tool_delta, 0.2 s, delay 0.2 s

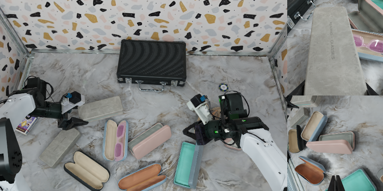R 141 786 310, -69 69 21, 67 51 54, 0. L -224 838 398, 81 57 13, 19 -6 -98, 67. Camera 933, 0 87 50, 100 0 0

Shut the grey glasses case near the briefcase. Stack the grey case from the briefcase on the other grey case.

R424523426518513499500 L439586413545502475459
